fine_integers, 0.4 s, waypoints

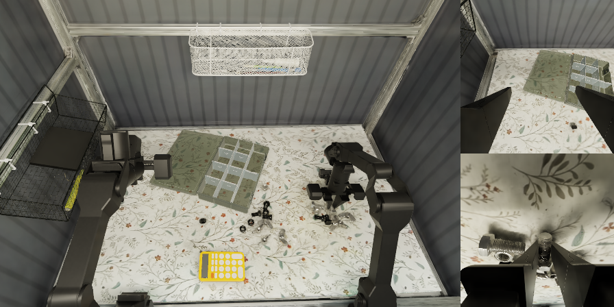R 345 -306 14, -26 1 -96, -2 -100 0, 13. L 349 297 292, 76 -2 -65, -2 -100 1, 86. Camera -116 66 887, 63 -1 -77, -2 -100 0
34456,-30611,1380,-31113,379,4164,1263,34880,29714,29226,28347,-187,13140,8591

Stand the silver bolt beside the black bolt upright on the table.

34870,-30639,4378,-31114,366,4165,0,34880,29714,29226,28343,-198,13163,8600
